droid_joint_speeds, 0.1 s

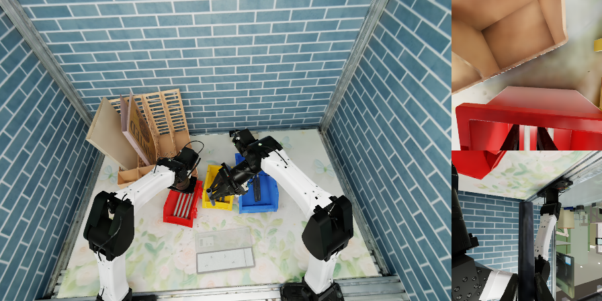R joints 27 107 102 -74 -62 101, 263 -1 260, -33 83 -45, -93 -37 -1, 14. L joints -28 118 90 -49 -10 -12, 401 123 61, 27 5 -96, -23 -96 -12, 16. Camera -61 -36 888, 62 -2 -79, -6 -100 -2

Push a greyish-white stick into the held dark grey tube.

[0.00, 0.00, 0.00, 0.00, 0.00, 0.00, 1.00, 0.01, 0.01, -0.13, 0.15, 0.01, 0.00, 0.83]
